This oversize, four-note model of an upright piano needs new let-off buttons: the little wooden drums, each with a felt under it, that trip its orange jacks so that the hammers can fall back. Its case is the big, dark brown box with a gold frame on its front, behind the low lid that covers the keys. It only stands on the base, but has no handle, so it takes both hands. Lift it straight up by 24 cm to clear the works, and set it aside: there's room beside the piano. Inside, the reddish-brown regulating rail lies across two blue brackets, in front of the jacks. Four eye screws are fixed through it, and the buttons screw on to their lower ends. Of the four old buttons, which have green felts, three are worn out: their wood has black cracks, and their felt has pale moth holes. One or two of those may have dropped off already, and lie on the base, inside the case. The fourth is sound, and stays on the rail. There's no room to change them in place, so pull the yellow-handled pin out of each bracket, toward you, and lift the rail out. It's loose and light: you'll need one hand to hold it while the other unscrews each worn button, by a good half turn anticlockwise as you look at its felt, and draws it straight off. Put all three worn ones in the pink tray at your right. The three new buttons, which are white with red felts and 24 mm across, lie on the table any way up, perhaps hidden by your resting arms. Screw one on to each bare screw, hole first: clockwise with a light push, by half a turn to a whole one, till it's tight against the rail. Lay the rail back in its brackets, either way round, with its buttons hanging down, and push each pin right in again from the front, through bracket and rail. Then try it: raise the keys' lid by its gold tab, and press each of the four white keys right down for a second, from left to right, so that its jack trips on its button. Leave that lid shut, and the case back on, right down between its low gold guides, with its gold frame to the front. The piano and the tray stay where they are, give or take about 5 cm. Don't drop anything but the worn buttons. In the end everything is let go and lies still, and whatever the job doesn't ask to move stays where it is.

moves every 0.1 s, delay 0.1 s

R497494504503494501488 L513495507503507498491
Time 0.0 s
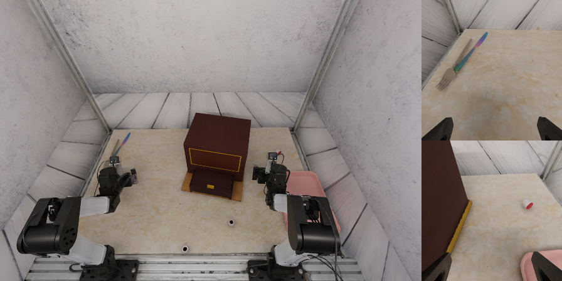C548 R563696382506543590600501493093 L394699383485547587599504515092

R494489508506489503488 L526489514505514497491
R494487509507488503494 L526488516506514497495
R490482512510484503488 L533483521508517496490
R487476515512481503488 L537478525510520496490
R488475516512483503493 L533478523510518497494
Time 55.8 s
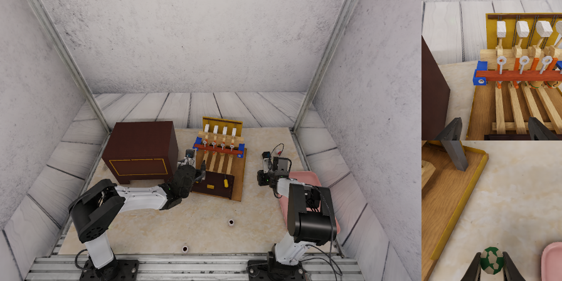C548 R563708379489575565599506510024 L481681383522528593597498477072

R528495483491512500500 L526501516
R528494483491512500500 L531502519
R531493480491513500500 L533503520
R530492478490514500500 L534504518
R527493478491512500500 L533503517
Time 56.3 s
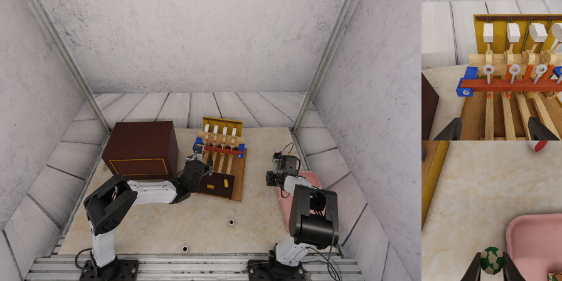C548 R573709373499583556600507493024 L492681390523527593597498477072

R527492475490513500500 L534504518
R527492473490514500500 L534505519
R524492474491513500500 L531505518
R525491469489514500500 L519506510
R527490464488515500500 L507506502498499502500
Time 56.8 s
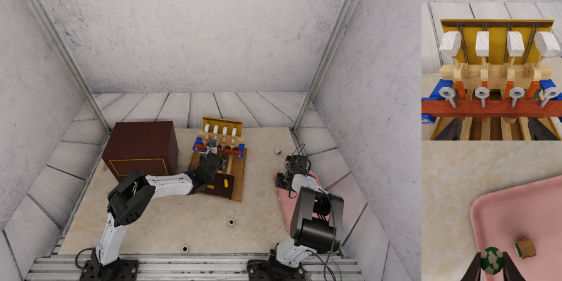C548 R584708365507589545597505475024 L505682398523527594597497477072

R521490469490512500500 L502505499
R519496467489512500500 L502502499
R516503468488512501500 L502501500
R515505469489511502500 L503500500
R512511476491508502500 L503500500
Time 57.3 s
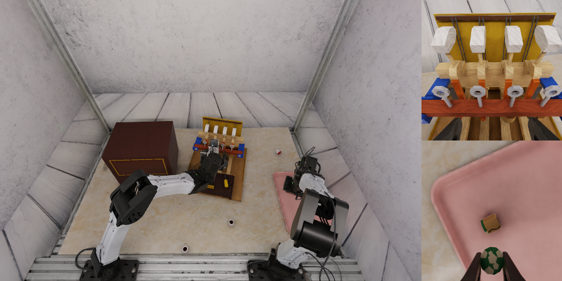C548 R592708355513594531591501458024 L505682398522528593597498477072

R506515483493505502500 L502502499
R501517488494502502500 L500502499
R500516490495501501500 L499502500
R500514491496501501500
R500514490497501501500
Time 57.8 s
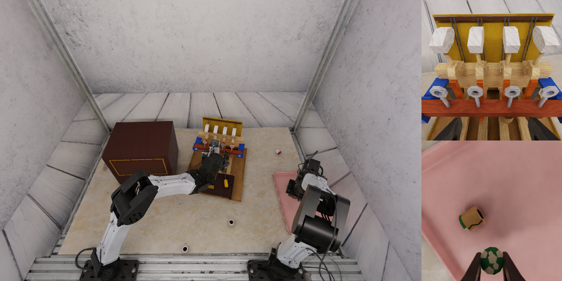C548 R594712352513596525589500454024 L505683397522528593597498478072

R499514489497501501500
R499515489497501502500
R499514490496501502500
R499512490497501502500
R498508490497500501500
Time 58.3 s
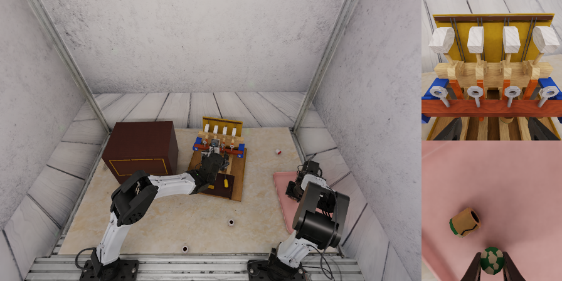C548 R594715352513596524588500453024 L505683397522528593597498478072

R498508490497500501500
R497508489497500501500
R497508489497500502500
R497508489497500502500
R497508489496500502500
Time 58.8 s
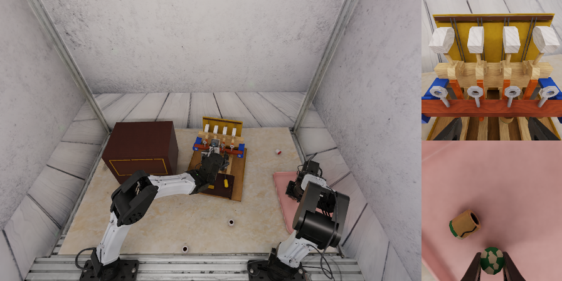C548 R595715352514596525588500453024 L505683397522528593597498478072

R497508489496500502500
R497508489496500502500
R497508489496500502500
R497508489496500501500
R497508489496500501500
R497508489496500501500
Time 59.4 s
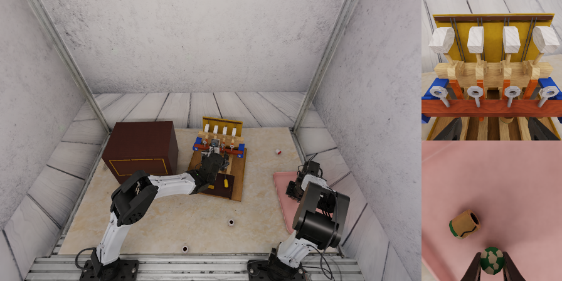C548 R595715352513596526588500453024 L505683397522528593597498478072

R497508489496500501500
R497508489496500501500
R497508489496500501515 L502502511
R497508489495500501515 L504504521
R497491491495500502510 L506505523
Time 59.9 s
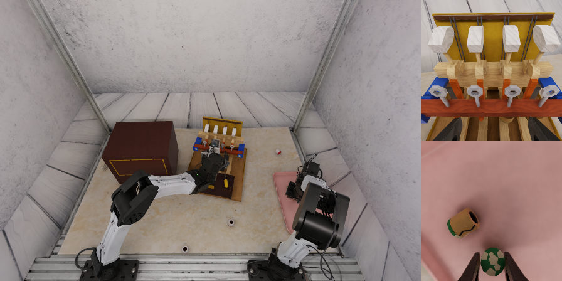C548 R594718350513597522588500452038 L506684399522529593597498478072

R499468500 L504503523
R500452505 L503501518
R500441510506498497500 L503498513
R497438510509497496500 L502498513
R494441509509496496500 L502498512500503498500
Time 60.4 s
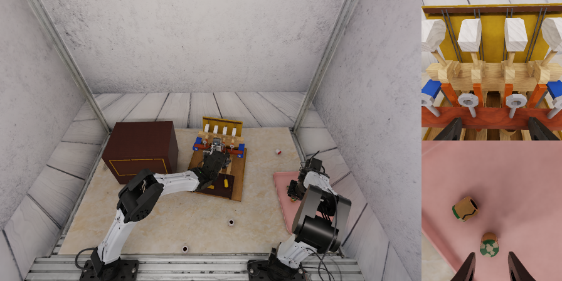C548 R594706349513597522588499452038 L507686402520529594598499480072

R491443511512495495500 L502498512500503498500
R488443515516493493500 L502498512500503498500
R488450514516493493500 L502498512500503498500
R487448515519493492500 L502498512500503498460
R485448515520493492500 L502498512500503498460
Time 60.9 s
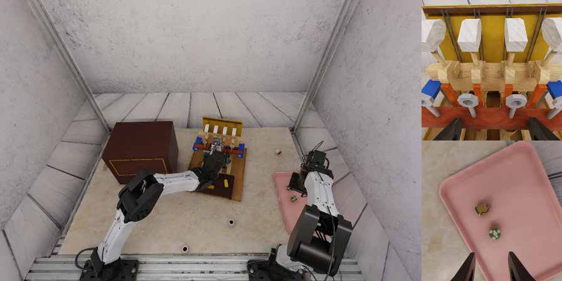C548 R591690351518592535590499456038 L507685403519529594598499480055

R487456514518493493500 L502500510500503499460
R486454513520493493500 L498495506501500499467
R484452511522493492500 L493487504502498499475
R480446509524491492500 L484482505502493500495
R479442509526491491500 L483477505503493499500
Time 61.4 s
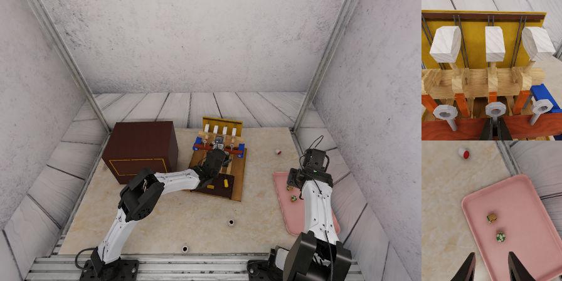C548 R586676353523582553593499462038 L512684403530528591595495471005

R484451509522493493500 L483476505503493499500
R485458507519493494500 L482472505504493498500
R487463506517494495500 L482470505504493498496
R487464505517494496500 L482467505504493497496
R488465505516494496500 L482466505504493497496
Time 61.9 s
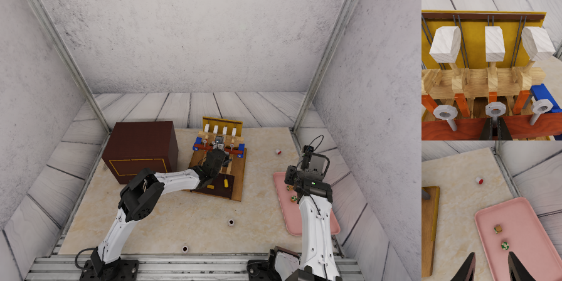C548 R581665353525569568594499467038 L512684403530528591595495470005

R489467505515495496500 L482464504504493497496
R490473506512495497500 L482464504504493497496
R492478506510496497500 L482462504505493497496
R494480506509496498500 L482459504505493496496
R494481506508496498500 L481456504506493496496
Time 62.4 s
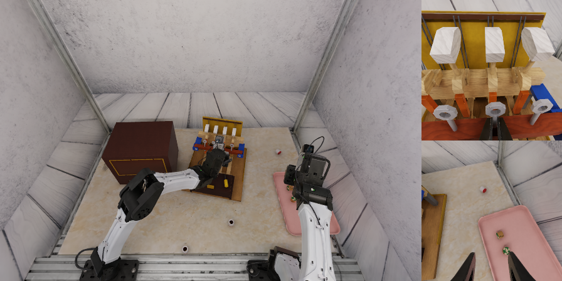C548 R580661353525564572595499468038 L512684403530528591595495470004

R494481506508496498500 L481454504506492495497
R495481506508497498500 L481452504506492495497
R495482505508497498500 L481455503506492495497
R496486504506498499500 L481455503506492496497
R498492503503498500500 L481456504506492496497
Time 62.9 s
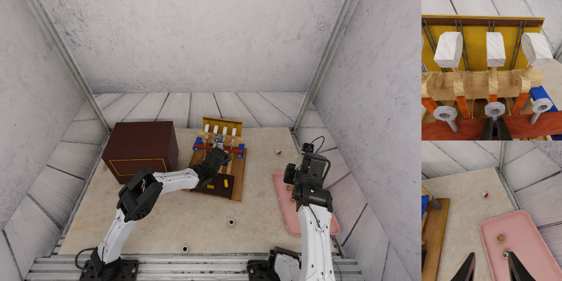C548 R579657354525559577595499470038 L512683403530528591595494470004

R499497502 L482456503506492496497
L482456504507492496497
L482456504507492496497
R501498500 L482458503507492497497
R502498500 L483464504506493498497
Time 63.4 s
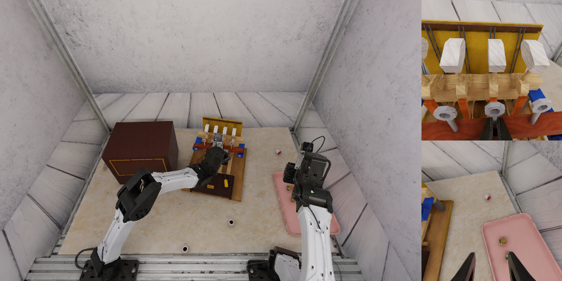C548 R578657354523559578596499472038 L511678403530526592595492471004

R502498500 L486476503504494499497
R501499499 L501496498
L516512491498505501497
L520516490498507501497
L518516491498506501497
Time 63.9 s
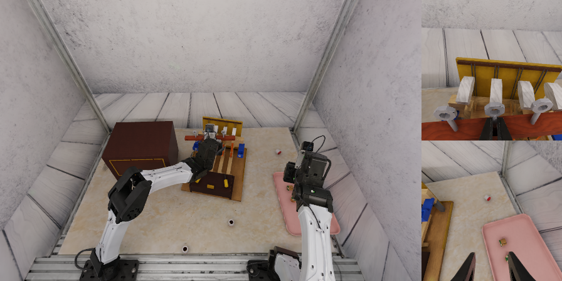C548 R578656355523558578596499472038 L503668407520519596598492481004

L513515495498505501497
L506515500498503501497
L502513502
L501509502
L500503501
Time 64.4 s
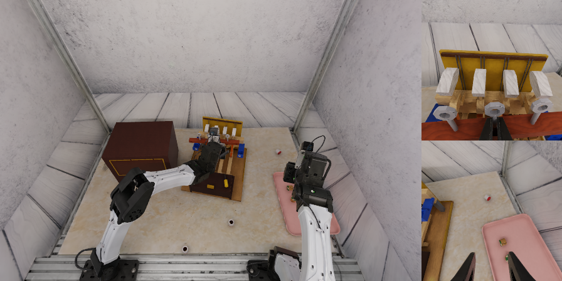C548 R578657354523559578596499472038 L507672405524522594597493477004

L499498501
L499497501
L499497500
L500498500
L499498500
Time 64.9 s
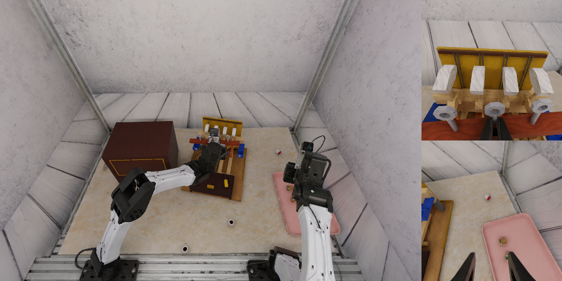C548 R578657354523559578596499472038 L507672405525522594597493476004

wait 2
R492502506502500507500
R484505511503500515500
R478508516504499522500
R472510520505498526500
R470511522506498528500
R468512521506498529500
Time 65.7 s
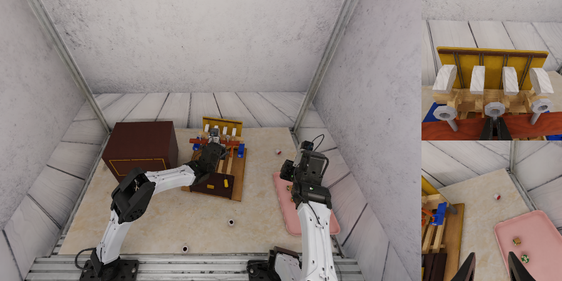C548 R573658359511558580594520472038 L507672405525522594597493476004

R468515521505498530500
R469515521505498530500
R469514521505498530500
R468513521506498530500
R468512520506497530500
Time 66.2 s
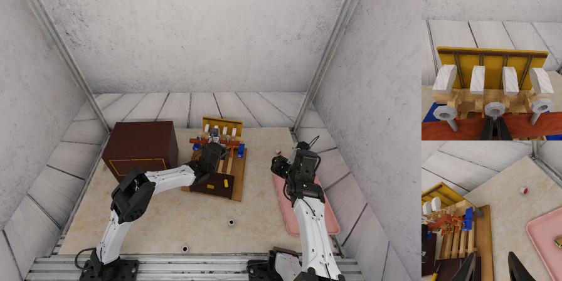C548 R563662366492553584582552475038 L507672405525522594597493476004

R468511520506497530500
R469509520506497530500
R468508521507497530500
R468507520507497530500
R469506520507498529500
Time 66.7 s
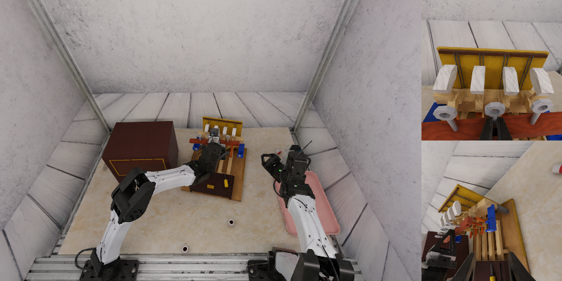C548 R553667373475542587559578480038 L507672405524522594597493477004

R470504519508498529495
R470502519508498529495
R471502518509498529500
R471500518509498529500
R472500520509498526500
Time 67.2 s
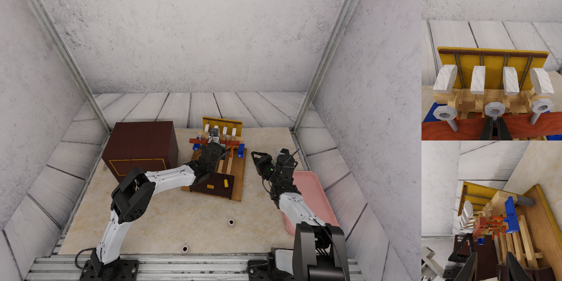C548 R543672382463526589530594485034 L507672405524522595597493477004

R474498521509498523500
R478496519508499519500
R485493512507500513500
R490491511507501508500
R493491512506501505500
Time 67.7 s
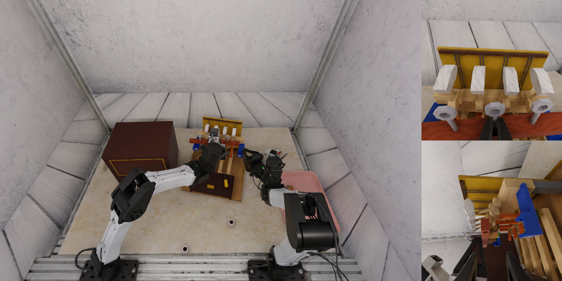C548 R535674388456513589510599490034 L507672405524522595597493477004

R493496513504501503500
R493499511503501502500
R494501509
R495502509
R495503509
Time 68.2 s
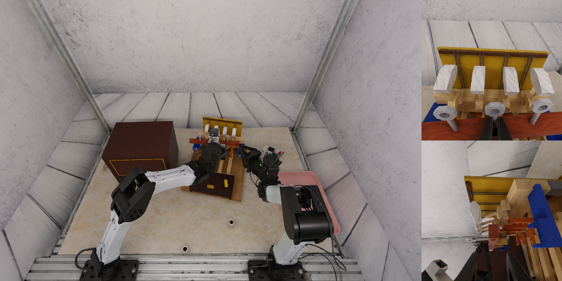C548 R533673393456510590508599493034 L507672405524522595597493477004

R494503509
R495503506
R497503503
R499502501
R499502501
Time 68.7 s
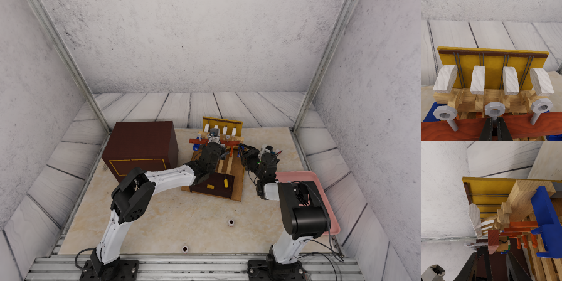C548 R532674395457509590508600494034 L507672405524522595597493477004

R499503501
R499503501
R498503501
R498502500
hold
hold
